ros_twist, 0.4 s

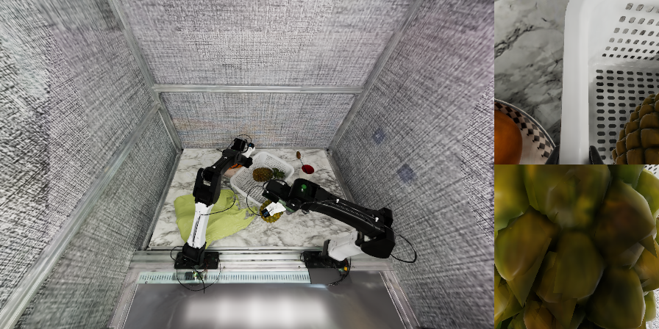R 203 -100 240, 52 -13 -85, 77 51 39, 19. L 535 49 96, 41 -48 -77, -62 -77 15, 19. Camera -132 79 882, 64 -1 -77, -1 -100 1

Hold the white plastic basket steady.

right_twist: {linear: {x: -0.030, y: -0.036, z: -0.029}, angular: {x: -0.51, y: -0.27, z: 0.40}}
right_gripper: {position: 0.000}
left_twist: {linear: {x: 0.000, y: 0.000, z: 0.000}, angular: {x: 0.00, y: 0.00, z: 0.00}}
left_gripper: {position: 0.016}
